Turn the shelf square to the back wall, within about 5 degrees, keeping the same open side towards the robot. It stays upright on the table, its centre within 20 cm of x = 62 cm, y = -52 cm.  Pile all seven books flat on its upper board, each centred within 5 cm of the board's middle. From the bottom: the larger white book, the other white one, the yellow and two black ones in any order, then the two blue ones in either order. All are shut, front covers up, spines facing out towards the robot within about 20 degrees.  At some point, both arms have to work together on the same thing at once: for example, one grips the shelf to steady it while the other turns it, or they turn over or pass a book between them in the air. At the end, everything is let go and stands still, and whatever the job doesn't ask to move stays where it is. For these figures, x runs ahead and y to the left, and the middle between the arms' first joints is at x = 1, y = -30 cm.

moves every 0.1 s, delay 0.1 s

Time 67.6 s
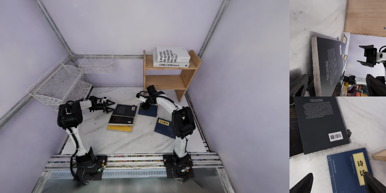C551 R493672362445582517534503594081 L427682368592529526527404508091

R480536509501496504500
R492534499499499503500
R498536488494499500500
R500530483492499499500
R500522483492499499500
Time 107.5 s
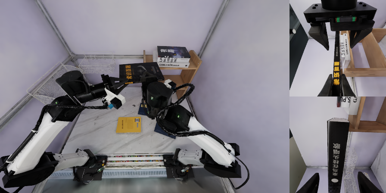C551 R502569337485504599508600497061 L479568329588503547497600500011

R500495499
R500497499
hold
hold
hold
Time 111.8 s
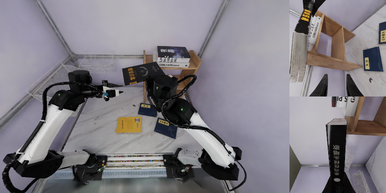C551 R508572347478511597513599492011 L468597342584538539498573432026

R576455523511499509490 L490599511422481504500
R579447523514503509490 L488592504424480503500
R572448530516507507490 L486594496422479504500
R561454539516509505490 L485593490420477505500
R537467552513507504490 L483587481419476506500
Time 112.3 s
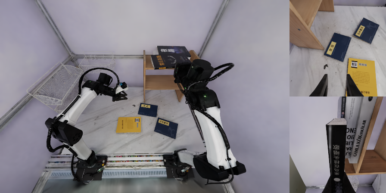C551 R547565364495507600506600493011 L465635357574566514519499402026

R519474559512504503490 L482579475420475506500
R506480553511502503490 L480572471423475506500
R503487545509501502490 L481567470425475506500
R503495526506501501490 L483564476438479505500
R505502514502501500490 L487563482449483503500
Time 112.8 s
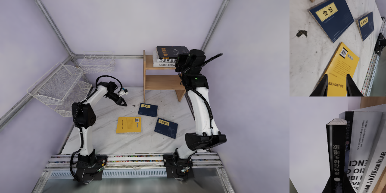C551 R553566389500504600503600496011 L458667359570570482548436439026

R505502503500501499490 L492557485468490501500
R505503501499501499490 L497552488482496498500
R505502501 L499538479484499498500
R504500501 L499530469480500498500
R504500501 L498520466479499499500
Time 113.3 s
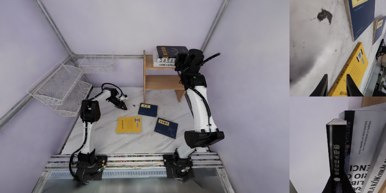C551 R553567390500504600502600496011 L455688362570567476555428457026

R505500501 L498513466479499499500
R505501501 L499506469481499498500
R505501501 L499504471482499498500
R504501501 L499504470481499498500
R504501501 L499504470481499499500
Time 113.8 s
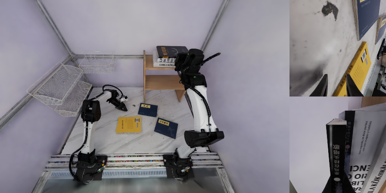C551 R553566391500504600502600496011 L455691361570567474555427459026

R504501501 L498503472482500499500
R504501501 L498500476485500500500
R504501500 L498497480488500500500
R503501500 L498495485491500501500
R503501500 L498495489494500501500
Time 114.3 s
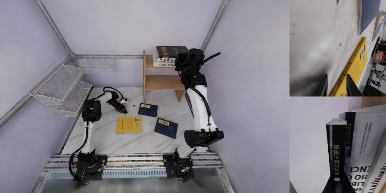C551 R554566391500504600503600496011 L455693356571562467554422468026

R502501500 L499496493496500501500
R502501500 L499497497
R502501500 L499498499
R502501500
R502501500
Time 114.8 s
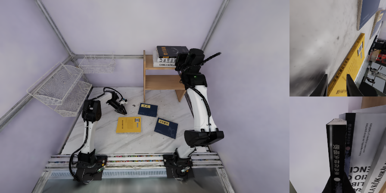C551 R554566391500504600503600496011 L455692353571561464554421472026

R502501500 L500499502
L500499502
L500499502
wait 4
R500501500500501500540
R500500500500501500540
R498498500501499501530
R493494500503497502500
